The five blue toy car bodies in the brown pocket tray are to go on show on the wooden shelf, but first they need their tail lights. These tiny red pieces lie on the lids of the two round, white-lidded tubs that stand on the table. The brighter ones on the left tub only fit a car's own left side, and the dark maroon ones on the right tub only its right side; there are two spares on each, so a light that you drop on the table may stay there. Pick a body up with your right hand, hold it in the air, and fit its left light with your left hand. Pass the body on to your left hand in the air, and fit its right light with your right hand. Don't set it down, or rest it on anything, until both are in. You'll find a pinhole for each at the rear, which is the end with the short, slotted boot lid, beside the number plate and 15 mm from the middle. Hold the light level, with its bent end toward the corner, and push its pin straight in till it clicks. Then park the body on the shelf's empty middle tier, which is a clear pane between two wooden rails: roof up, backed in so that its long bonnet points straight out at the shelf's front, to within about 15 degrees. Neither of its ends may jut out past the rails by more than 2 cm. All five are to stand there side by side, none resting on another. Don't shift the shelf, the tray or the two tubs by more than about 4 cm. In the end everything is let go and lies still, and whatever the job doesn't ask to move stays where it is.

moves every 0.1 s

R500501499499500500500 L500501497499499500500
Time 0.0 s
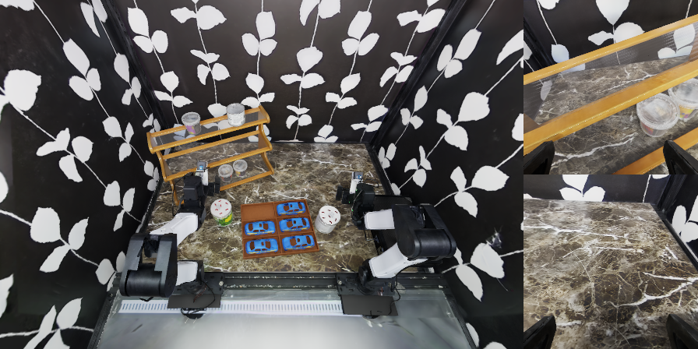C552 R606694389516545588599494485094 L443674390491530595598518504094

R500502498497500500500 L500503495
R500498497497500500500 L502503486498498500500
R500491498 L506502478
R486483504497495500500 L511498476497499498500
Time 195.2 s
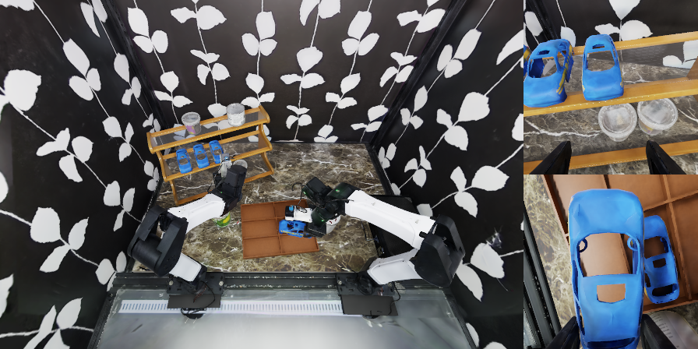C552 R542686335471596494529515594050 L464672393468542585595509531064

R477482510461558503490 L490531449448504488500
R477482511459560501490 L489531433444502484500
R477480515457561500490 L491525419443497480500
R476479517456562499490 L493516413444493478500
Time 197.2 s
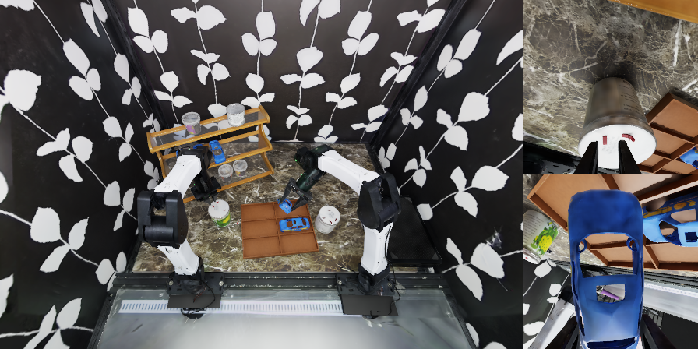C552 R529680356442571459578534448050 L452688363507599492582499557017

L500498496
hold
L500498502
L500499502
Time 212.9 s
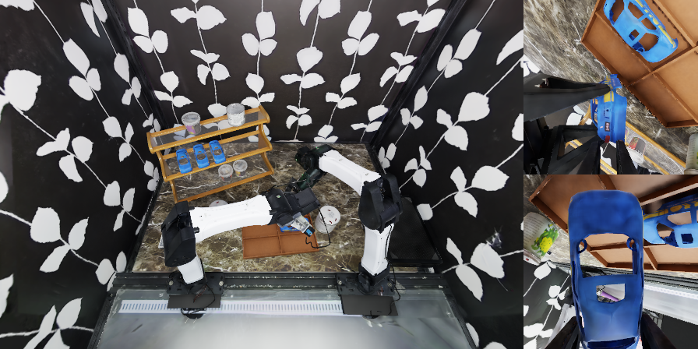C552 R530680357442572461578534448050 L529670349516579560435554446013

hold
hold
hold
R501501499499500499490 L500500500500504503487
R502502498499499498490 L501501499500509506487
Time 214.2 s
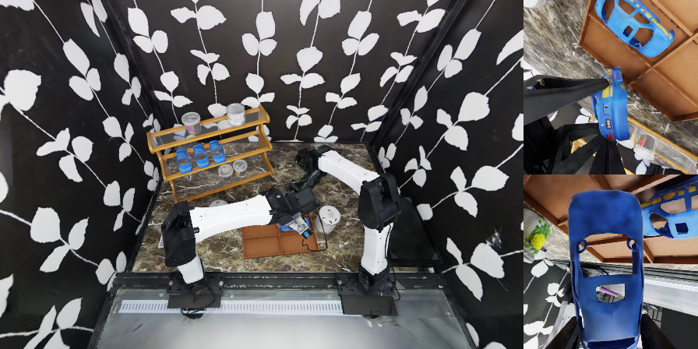C552 R531680354443570456579531447050 L529670349516579560427550453000

R500493494 L501504498
R500494496 L501504498
R498494499501499502490 L500503499498493495500
R496493502502500504490 L498501501498484490500
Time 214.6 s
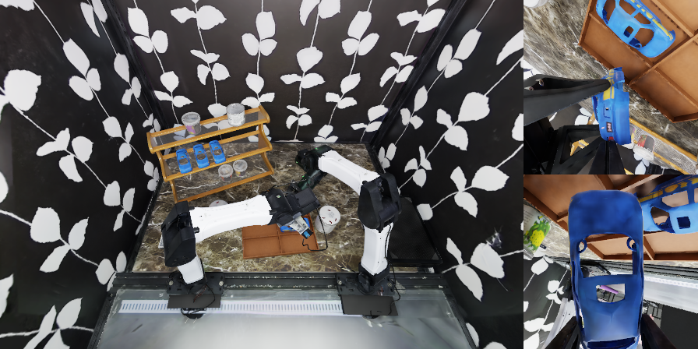C552 R530680353443569455579531447050 L529670349516579560429551451000

R496493502502500503490 L498501501498485490500
R497493502503500503490 L498501501498489493500
R497494502503500503490 L498502501499493497500
R497494502503500503490 L498502501499496498500
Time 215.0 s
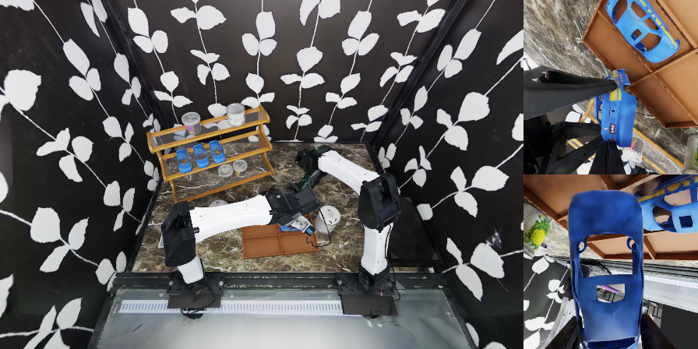C552 R530680353442568455579531447050 L529670349515578560438555445000

R497494502503500502490 L498502501499497499500
R497494502502500502490 L498502501
R498497506504500501490 L498500501500496499500
R498500510506500501490 L499499501500495498500
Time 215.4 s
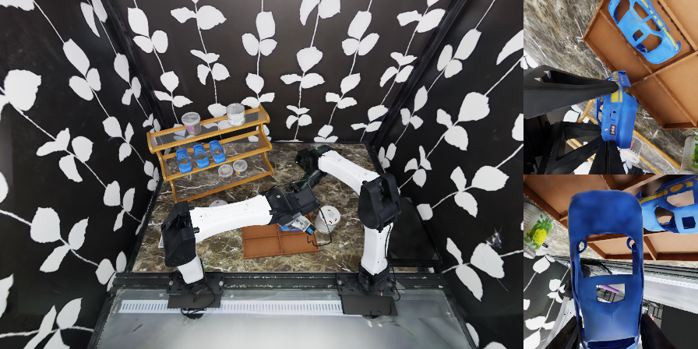C552 R530680354442568456578532447050 L529670349515578560440556443000

R498501512507501500490 L498499501501496498500
R499503512507501499490 L498498502
R501503509505501498490 L499498501501503502514
R503503506503501497490 L500499500501507505512
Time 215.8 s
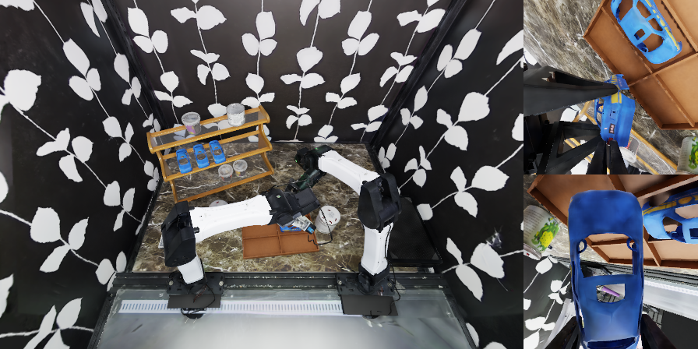C552 R529680356440569458578536448050 L528670349515578561441556442008

R503502504502501497490 L500499500501507505509
R503502503502501497490 L500499500501506504500
R503502503502501497490 L500499500500504503500
R503502503502501497490 L500499500500503502500
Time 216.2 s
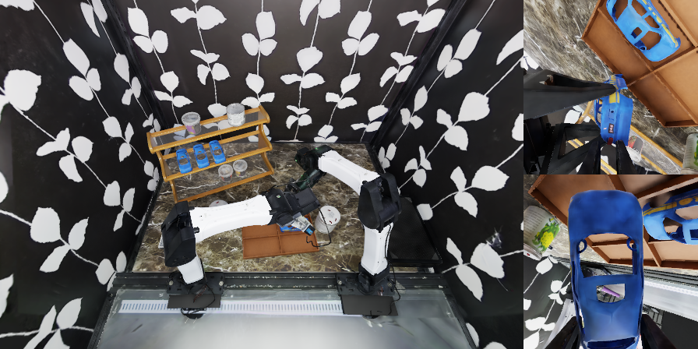C552 R529680356440569459578536448050 L528670349515578561438555444013

R504502503502501497490
R503501503502500497490
R502501502
hold
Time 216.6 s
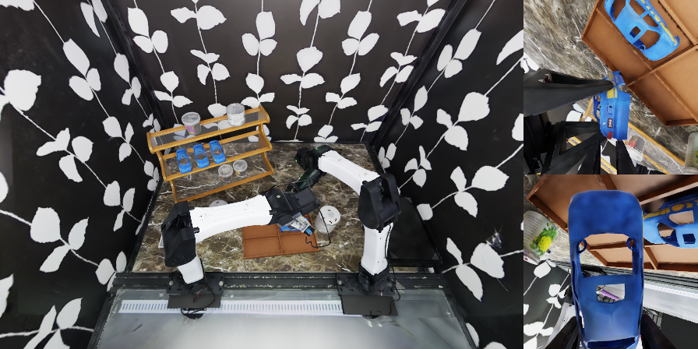C552 R530681356442571460578534448050 L528670349515578561436554446013

hold
R500498501
R500497501
R499497501
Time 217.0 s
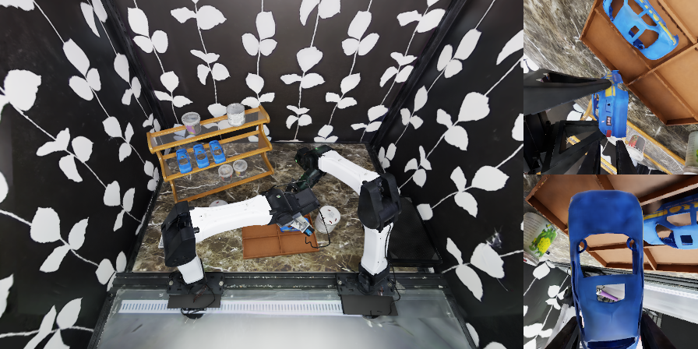C552 R530681357443571460579534448050 L528670349514578560435554446013

R499497500
R499498500
hold
hold
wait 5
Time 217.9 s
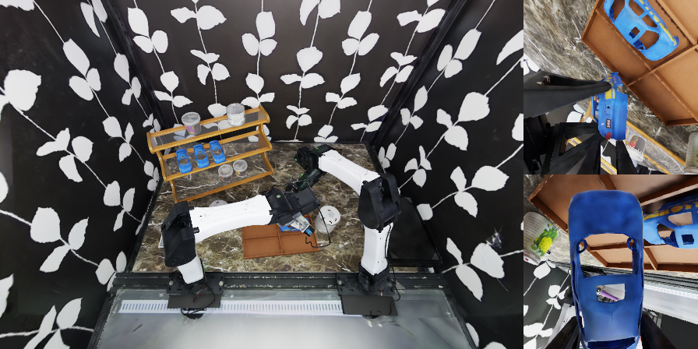C552 R530680357443571460579534449050 L528670349515578560435554446013

R502500497499500499490 L501501499500505503488
R503500495498499499490 L502502497500510506488
R503500496 L502502498500509506500
R502501497 L502501498500506504500
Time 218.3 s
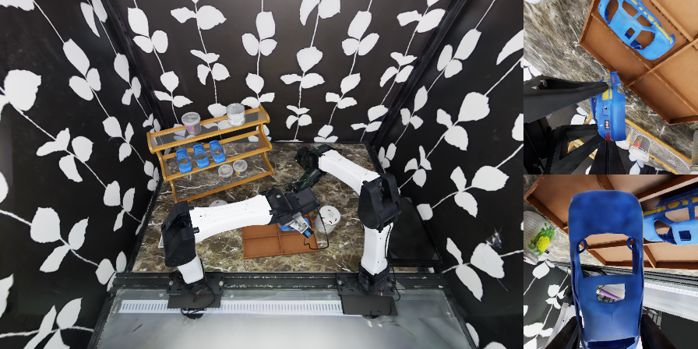C552 R530680356443571459579533448050 L529670349516579559431551450000

R501499495499499500490 L501501499500504503500
R501498494498499500490 L501503499500504502500
R501496491497499501490 L501504499499504502500
R501494489496498501490 L501505499499503502500
